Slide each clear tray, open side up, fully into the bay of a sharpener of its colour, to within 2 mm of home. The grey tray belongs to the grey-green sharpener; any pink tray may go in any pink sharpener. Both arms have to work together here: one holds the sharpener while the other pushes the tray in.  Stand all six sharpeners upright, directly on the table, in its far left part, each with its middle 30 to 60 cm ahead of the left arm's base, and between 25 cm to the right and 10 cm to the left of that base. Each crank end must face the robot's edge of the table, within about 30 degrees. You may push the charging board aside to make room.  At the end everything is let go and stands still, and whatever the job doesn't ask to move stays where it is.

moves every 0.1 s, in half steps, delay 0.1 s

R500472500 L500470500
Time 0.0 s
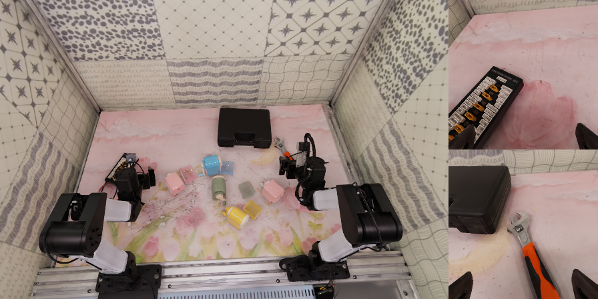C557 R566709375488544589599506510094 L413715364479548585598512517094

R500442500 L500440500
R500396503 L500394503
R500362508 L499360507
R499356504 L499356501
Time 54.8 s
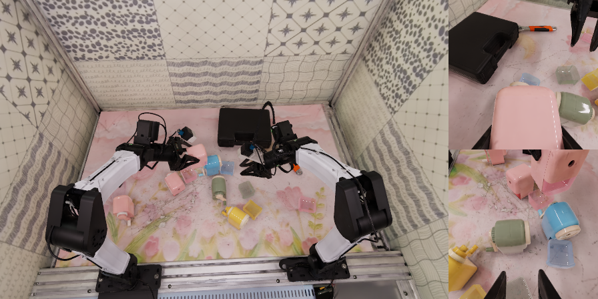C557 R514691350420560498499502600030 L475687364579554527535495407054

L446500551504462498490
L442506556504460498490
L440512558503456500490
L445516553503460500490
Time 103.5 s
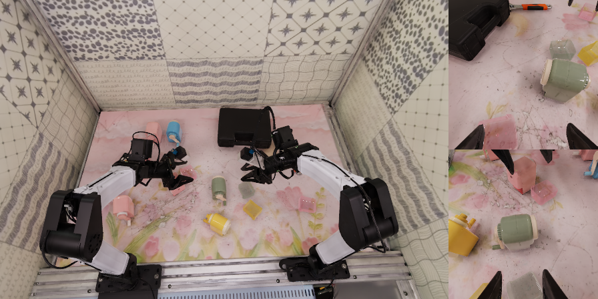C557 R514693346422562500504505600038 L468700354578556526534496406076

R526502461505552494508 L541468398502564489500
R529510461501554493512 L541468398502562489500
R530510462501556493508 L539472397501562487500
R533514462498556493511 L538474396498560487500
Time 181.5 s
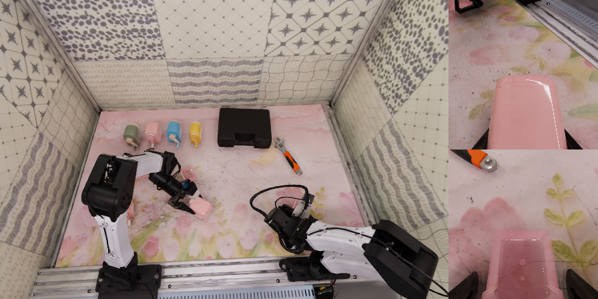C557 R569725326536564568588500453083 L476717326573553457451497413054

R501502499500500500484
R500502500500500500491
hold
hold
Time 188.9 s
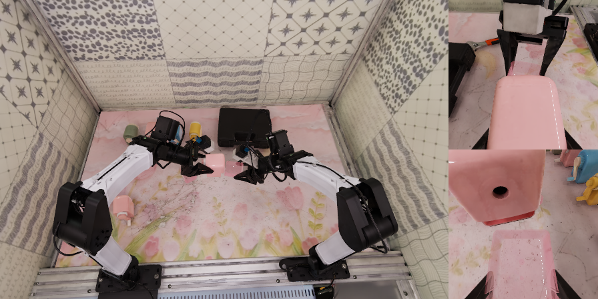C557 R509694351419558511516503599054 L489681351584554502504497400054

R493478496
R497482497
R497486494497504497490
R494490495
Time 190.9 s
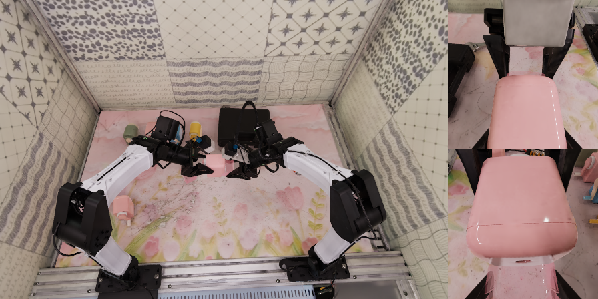C557 R501689350421561498497500600054 L490681350584554502504497400054

R483504501497494500490
R482504499497494500490
R484504499
R490504499
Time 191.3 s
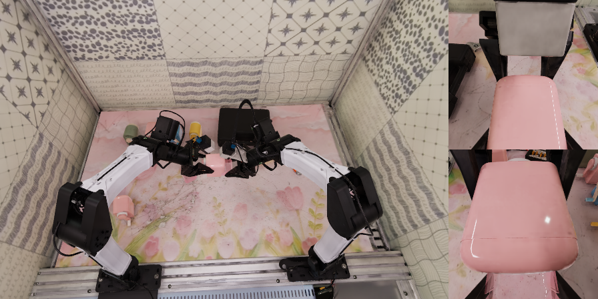C557 R500689350421562497495500600054 L490681350584554502504497400054

R493504499
R494504497
R493504499
R494504497
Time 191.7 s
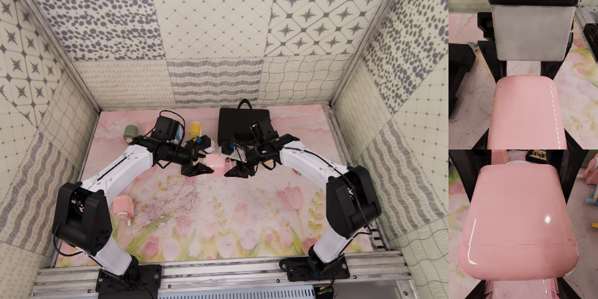C557 R499689351421562496495500600054 L490681350584554502504497400054

R497504497
hold
hold
hold
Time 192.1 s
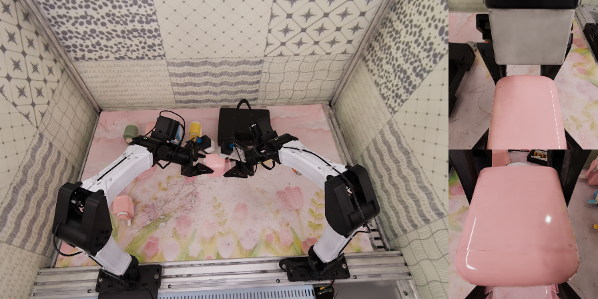C557 R499689350421561495494501600054 L490681350584555502504497400054

hold
hold
R500502500500500500514
R499502499500500500507
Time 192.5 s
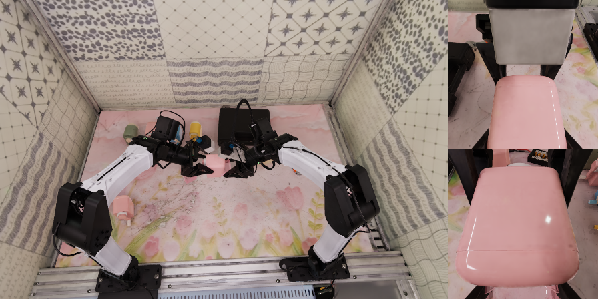C557 R499689350421561494493501600054 L490681350584555502504497400054

R503502500500502500514
R509504503500502497506
R535508503500502497505
R562512504
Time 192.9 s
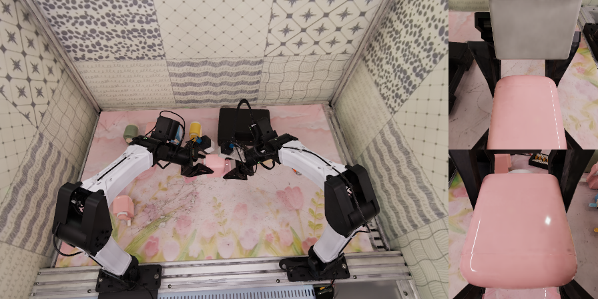C557 R498688350420559494492500600069 L489681350584555502504496400054

R576516498497502497500
R582520489
R557516477497500497481
R536506476499498499481
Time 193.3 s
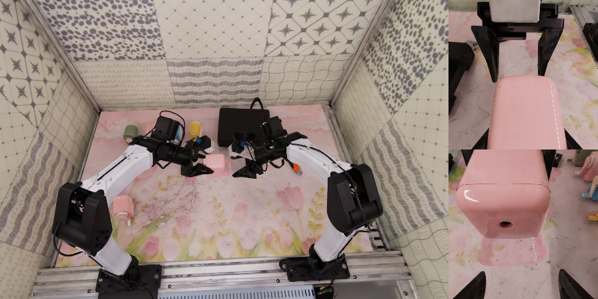C557 R507690353419559495494500600065 L489681350584555502504496400054

R515502478499498499462
R502502483498500496472
R487502482497502494485
R475502485497502494500
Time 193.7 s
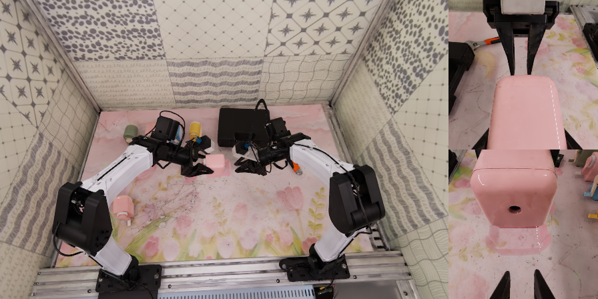C557 R509690351419558494493500600023 L489681350584555502504496400054

R460502487497504494500
R455502493500506494500
R460504501500508494500
R466506507500510492500
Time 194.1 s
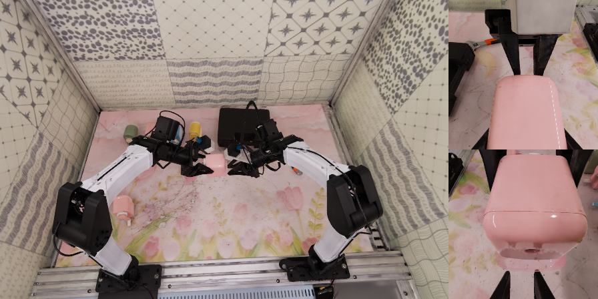C557 R501689348418557491489501599023 L489681350584555502504497400054

R478510512500510492500
R475508509501508493500
R478508506501506496500 L506498497
R479506505 L507496496
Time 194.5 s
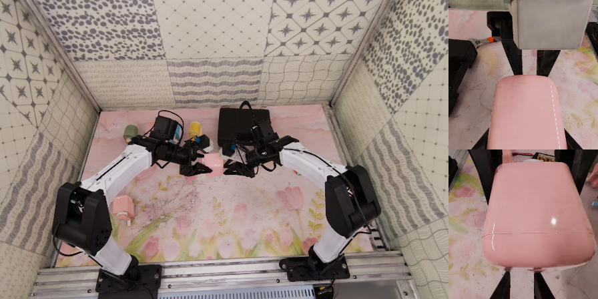C557 R499690349419559493493502600023 L488682351583556503506496400054

R503504506 L510494495501504496490
R524504506 L510494495500504494490
R547504506 L510494495500504494490
R561504502 L508494494
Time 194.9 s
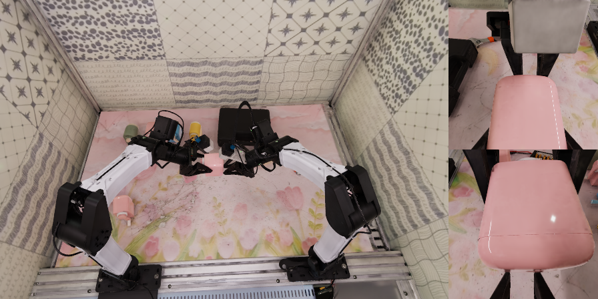C557 R499690350420559494494502600023 L489682351583555503506497400054

R565504495
R559506487 L490508505
R550504481498498496508 L487510507497494506490
R543504480497498494508 L489510506497494506490
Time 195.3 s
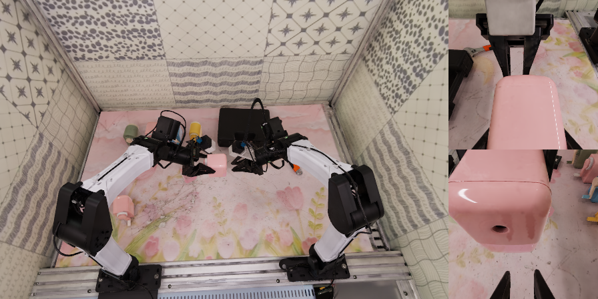C557 R507689352419558495494500600024 L491680350586552500502497400054

R538504480497498494500 L489510506497496506490
R535504481497500494500 L490510505497496506490
R533502485 L490510505497496506490
R533500485 L493506504
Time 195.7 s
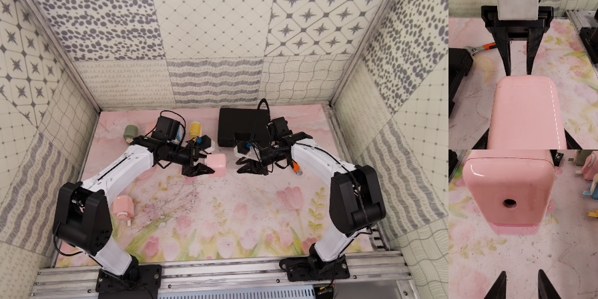C557 R510690352419558494493500600030 L491680350585552500502497400054

R533500485 L497504503
R528500485
R521500484
R517500485
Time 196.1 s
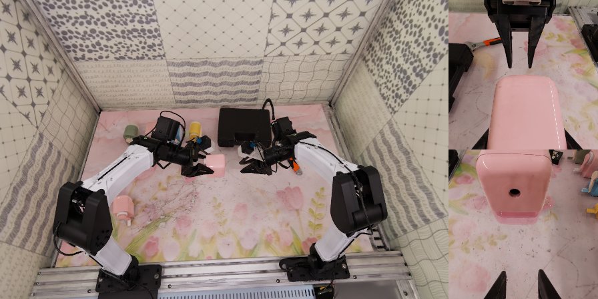C557 R514690352419558494493500600030 L490681350584554501504496400054

R514500485
R515500487
R514500488
R511502488
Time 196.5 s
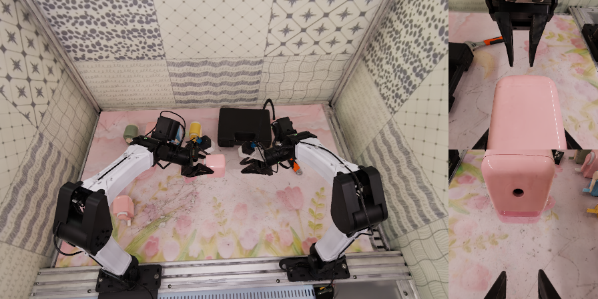C557 R514689351419558494492499600030 L490682350584554501504496400054

R508506491
R505508494
R504508498
R504506501
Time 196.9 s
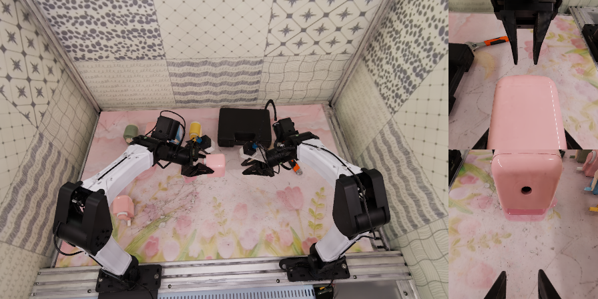C557 R515689350419559494493501600030 L490681350584554501504496400054

R503504503
R503502503
hold
hold
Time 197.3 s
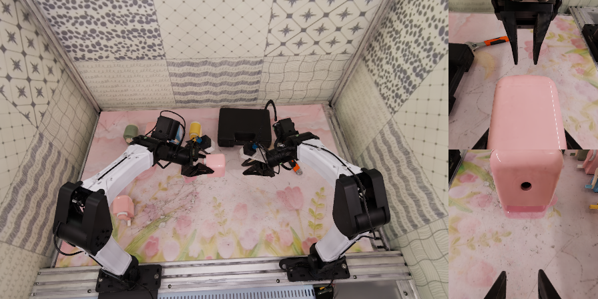C557 R516690350420560494493501600030 L490681350584554501504496400054

hold
hold
L485512505500490500490
L469524512497478500490
L457532520497464500490
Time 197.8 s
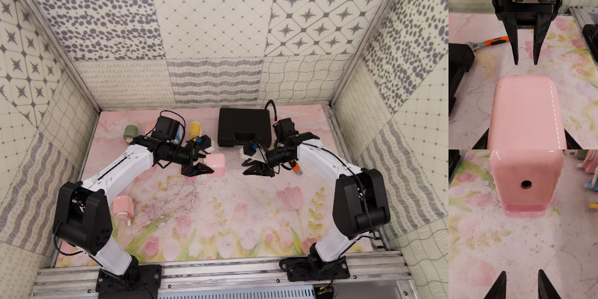C557 R516690350420560494493501600030 L490681350584554501504496400054

L448528526500454500490
L449510534507448498490
L450500541511446497490
L448502547511444497490
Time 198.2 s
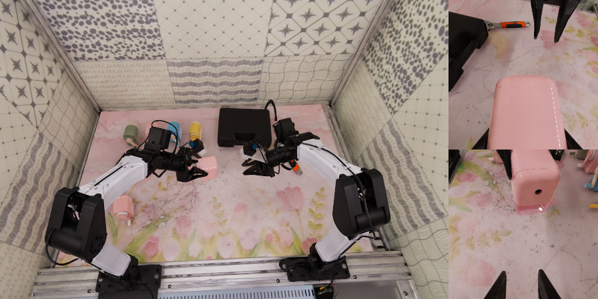C557 R516690350420560494493501600030 L483690352582556513522491403054

L446506548511442497490
L443506548511440500490
L442504550513440498490
L441500551514440500490
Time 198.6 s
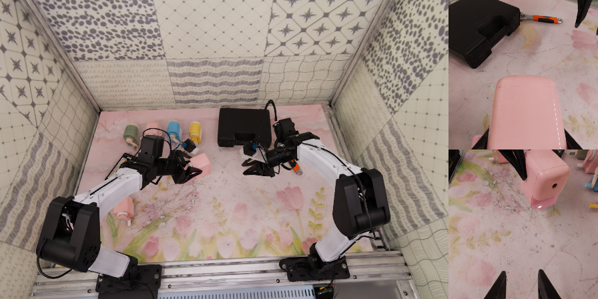C557 R516690350420560494493501600030 L476694356575557534546491412054

L439500553516438498490
L439504550514438500490
L439508550513438498490
L442508547514440500490
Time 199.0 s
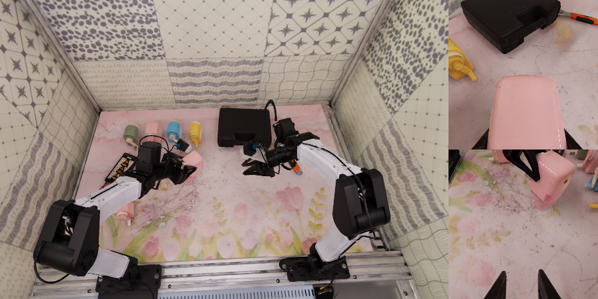C557 R516690350420560494493501600030 L468700361560559554570493429054

L446508545514440500490
L443510546513440501490
L442514544513440501490
L438516543513438501490
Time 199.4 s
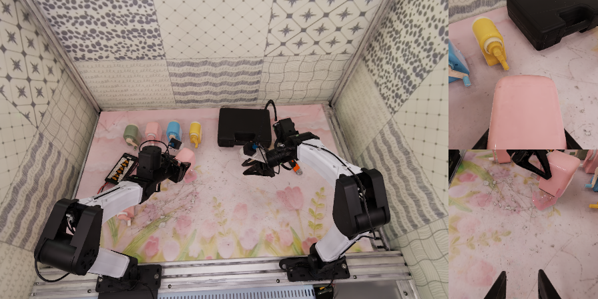C557 R516690350420560494493501600030 L460703367543558569586495450054

L435516540511438502490
L436518539513440501490
L437518537514442502490
L443532531514446502490
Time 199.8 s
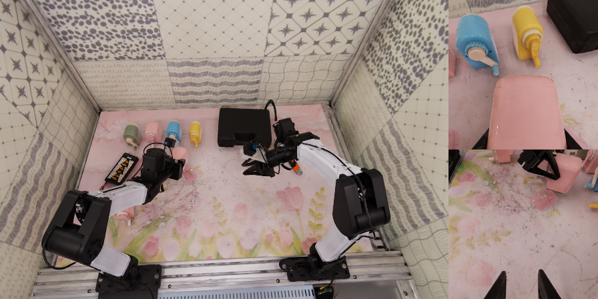C557 R516690350420560494493501600030 L453708372523559577596498473054

L447544524511452502490
L455560510506462503490
L463572495502472504490
L471564487500482506490
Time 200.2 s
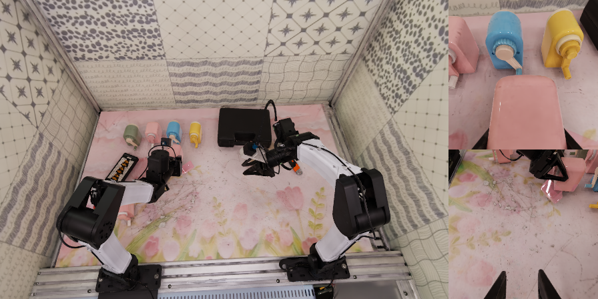C557 R516690350420560494493501600030 L448713378509554584600497491054

L477562481497488506490
L480550481497490506490
L479558475492492506490
L480540481493492504490
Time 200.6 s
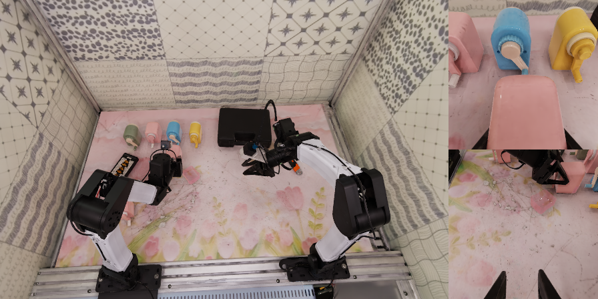C557 R516690350420560494493501600030 L447716379506549587600497495054

L480524486494492503490
L481524482493492504521
L484526482492492506521
L484526482493492504516
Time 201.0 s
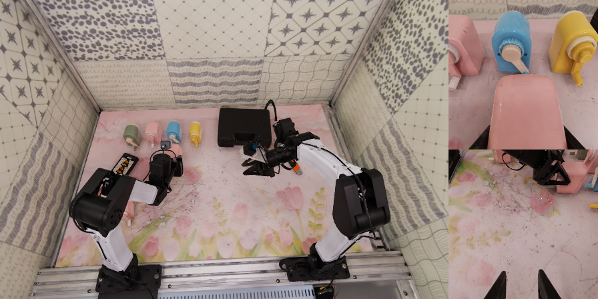C557 R516690350420560494493501600030 L447716380506548588600497495066

L483524484493492504500
L481520485493492504500
L481518485496492504500
L484518485496494504500
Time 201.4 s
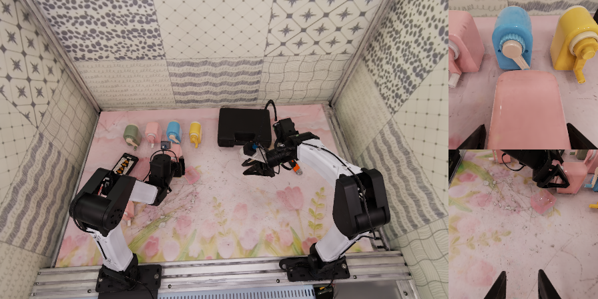C557 R516690350420560494493501600030 L447718379505549587600498496074

L488512489497496503500
L494510489496498502500
L500510486493500502500
R477506501500510500500 L503486491496500502500
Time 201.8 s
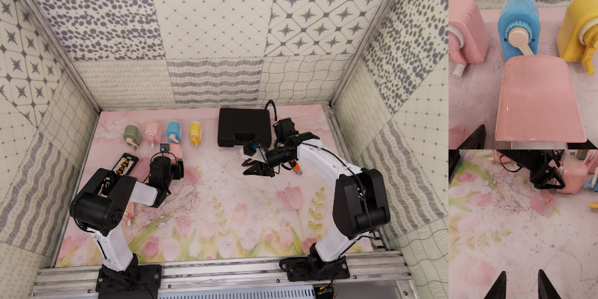C557 R516690350420560494493501600030 L445720377502551586600499498074

R456512500499520499500 L504458498
R441514502497534500511 L501424501
R431512506499542501511 L500396503
R445504520500542503506 L502402504506500497500
